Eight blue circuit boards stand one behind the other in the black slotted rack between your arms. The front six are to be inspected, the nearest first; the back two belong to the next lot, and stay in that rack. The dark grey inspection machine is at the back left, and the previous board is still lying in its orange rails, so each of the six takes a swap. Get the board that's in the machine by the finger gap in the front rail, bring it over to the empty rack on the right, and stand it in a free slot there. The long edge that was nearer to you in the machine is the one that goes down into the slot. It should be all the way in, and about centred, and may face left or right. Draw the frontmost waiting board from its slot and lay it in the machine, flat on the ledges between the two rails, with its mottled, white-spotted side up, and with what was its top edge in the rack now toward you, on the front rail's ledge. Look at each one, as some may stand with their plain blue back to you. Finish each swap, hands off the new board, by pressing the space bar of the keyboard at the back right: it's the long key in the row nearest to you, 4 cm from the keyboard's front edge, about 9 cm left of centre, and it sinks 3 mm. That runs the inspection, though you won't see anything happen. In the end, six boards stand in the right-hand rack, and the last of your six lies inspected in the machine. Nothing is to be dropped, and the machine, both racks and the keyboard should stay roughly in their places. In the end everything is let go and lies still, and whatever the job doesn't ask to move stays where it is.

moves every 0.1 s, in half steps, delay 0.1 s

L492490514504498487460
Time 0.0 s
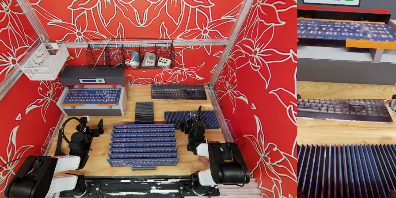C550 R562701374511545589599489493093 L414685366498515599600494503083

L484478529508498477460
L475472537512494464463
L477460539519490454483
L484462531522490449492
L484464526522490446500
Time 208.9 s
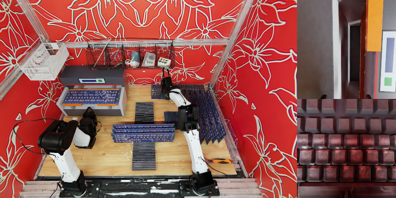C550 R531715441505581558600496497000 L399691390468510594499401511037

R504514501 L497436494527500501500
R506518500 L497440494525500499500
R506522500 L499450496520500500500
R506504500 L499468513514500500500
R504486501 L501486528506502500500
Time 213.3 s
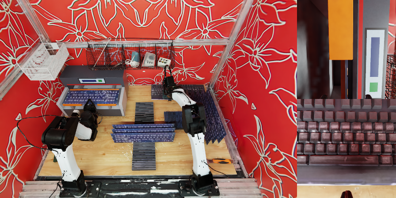C550 R532704432504580559600497497000 L399684401469500595499400499037

hold
hold
R500498500500500500537 L500498500500500500463
R500498500500500500537 L500498500500502500463
R500498500500500500524 L500500500500500500485
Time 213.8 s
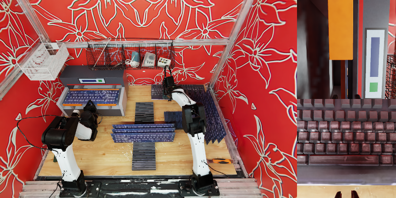C550 R532704432504580559600497497035 L399683401469500595499400499002

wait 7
L500484497
L500470494
L501454490503502500498
L501438487
R487472502504498510500 L516410469521512495498
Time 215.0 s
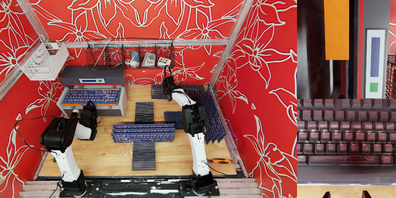C550 R532704432504580559600497497036 L399682400469503595500400503002

R475446503510496518500 L530386451535524489498
R471452484508494527500 L543420435528532488498
R471458464506492534500 L548452430520538488498
R472462448505492538500 L549480428511538488498
R475462437504492545500 L557476432507544490498
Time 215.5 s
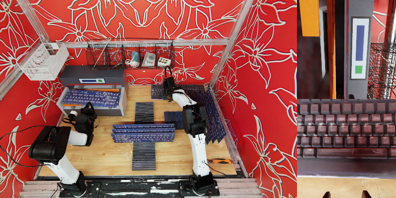C550 R529704426495582557600507499036 L404678389483501599497400501002

R475462434502492549500 L564458436507548490498
R481460448504494542500 L554444455511540491498
R482442452505494544500 L559436456511542491498
R478426451504494548500 L564442453508546494498
R482432458505494541500 L553456459506540494498
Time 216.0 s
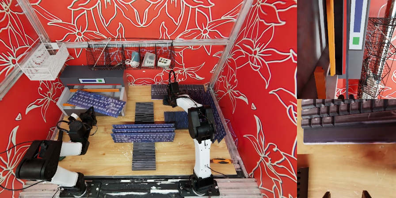C550 R525702413474581552595530500036 L413673379507501600496400501002

R479418458505492544500 L560448458508544494498
R476412455505492549500 L568448455508548494498
R475410443503490555500 L581446450507554496498
R475404440503488558500 L588442449510558496498
R472402440503488561500 L590448456507558496498
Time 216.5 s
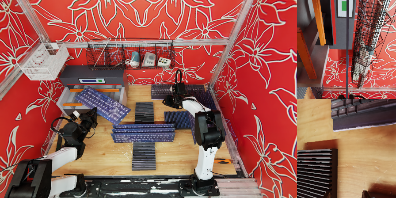C550 R522688403450571550582557501036 L425664372536498593496400499002

R472404437501486559500 L591450463506560497498
R470404436500486561500 L593438470506560497498
R472400434500486561500 L593424473508562497498
R472396434501484559500 L593422476510562498498
R473392433503484561500 L591430477508562497498
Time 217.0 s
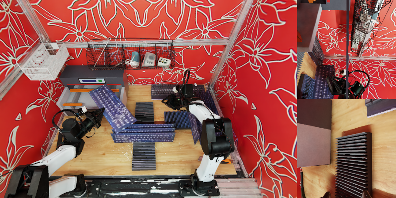C550 R518674393428552545559581501036 L439657369564499577497400501002

R473390433503484561500 L593444481504560499498
R475390431501482559500 L592454485500560500498
R481412451504484545500 L566462483501544499498
R482410452505484544500 L563460486503544500498
R483408448504484545500 L566462486501546501498
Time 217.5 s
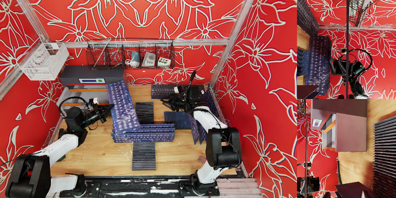C550 R514661385414532540536593501036 L451654369582501557498400504002

R489424454504486537500 L556462490503538500498
R488414452506486537500 L562460496506536500498
R485410449508486541500 L569460500508534500498
R476418444505488541500 L583468500508530500498
R471418444505490541500 L583478491507524498498
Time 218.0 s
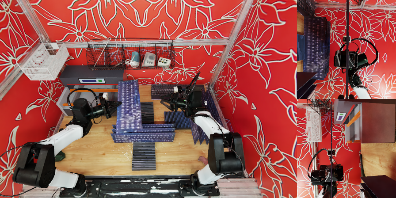C550 R512651379408513536513599497036 L464650372592502538500400504002

R452438451508490530500 L555482483507514498498
R438458457507492518500 L528478491507506498498
R454470470509496511500 L510470496508502497498
R461478480509500505500 L503468500508500497498
R469484486510502504500 L503468500508500497498
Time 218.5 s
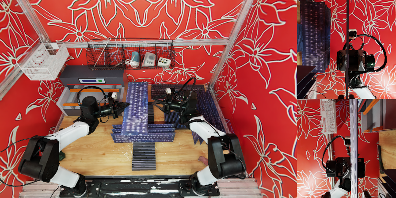C550 R502646373405503530501600495036 L471652370595503531502400505002

R466486489509502503500 L503468500507500496498
R474488489509502503500 L504472499507500496498
R481490493509502503500 L503478497506500497498
R484488496509502503500 L500482497
R483490495509500503500 L500484497
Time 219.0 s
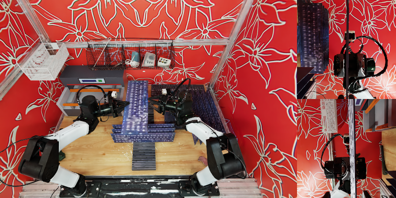C550 R495645372405502530501600495036 L471650370595502532501400503002

R483490495510498501500 L500486497
R486488495510498501500 L500488497
R486484495510498501500 L500490497
R484480493511500503500 L500494497
R490482496511500503500
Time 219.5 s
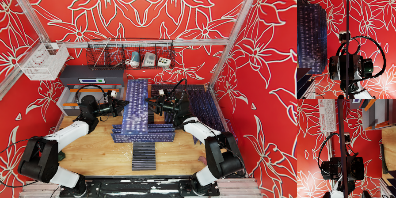C550 R492646371404503529501600495036 L471648370595501532500400502002

R496484499510500501500
R501484499510500501500
R501482499511500503500
R503484497510500501500
R503486497510500501500
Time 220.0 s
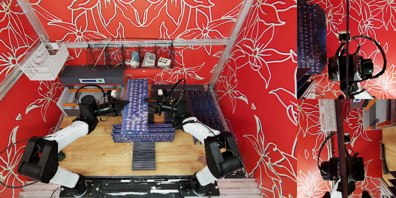C550 R491646371404503529501600495036 L471648370595500532500400501002

R503486497510500501500
R503486497510500501500
R503488497507500501500
R503492497506500500500
R503494497
R503494497
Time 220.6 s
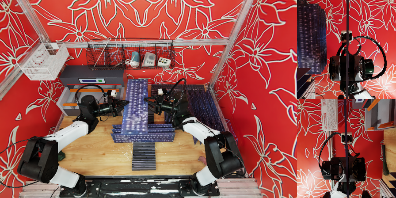C550 R491645371404501529501600498036 L471648370595500532500400501002

R501494499
R501494499
R500496497
R500496497
hold
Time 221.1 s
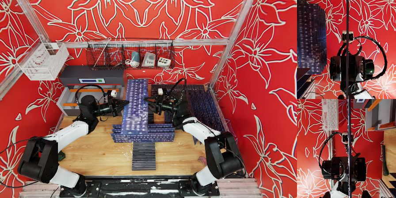C550 R491644371404501529501600500036 L471648370595500532500400501002

hold
hold
hold
hold
hold
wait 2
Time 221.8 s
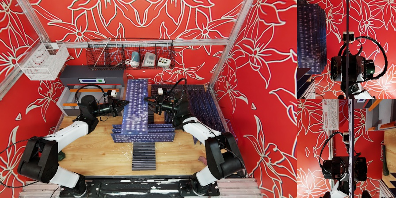C550 R491644371404501529501600499036 L471648370595500532500400501002

hold
hold
R499506501501500501464
R499510504503500503464
R499510504503500503484
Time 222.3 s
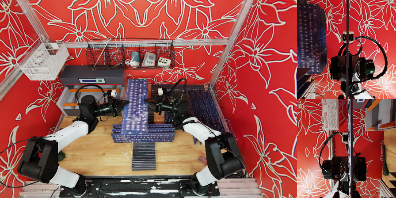C550 R491644371404501529501600500002 L471647370595500532499400501002

R499508504 L500508500
R499508504 L500508500
R499508504 L500508500
R499508504 L500508500
R499508504 L500508500
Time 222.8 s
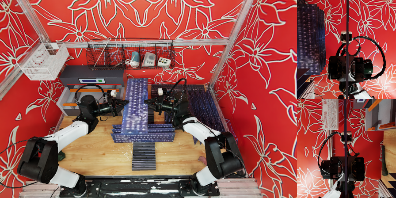C550 R491644371404501529501600501002 L471647370595500532500400500002

R500506503 L500508500
R500504500 L501506499
R500502500 L501504499
hold
hold
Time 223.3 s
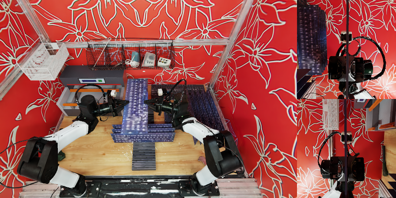C550 R491645371404500528500600501002 L471648370595501532501400500002

hold
hold
L500502500499500499526
L500502500499500499526
L500502500499500499518
L500506500
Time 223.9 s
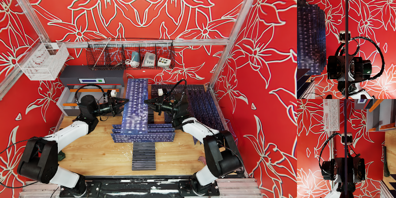C550 R491645372404499530499600500002 L471647370595500532500400501027

L500506500
L500508500
L483506495499504501500
L467504491499508501500
R515506493503496497498 L447520485502510510500
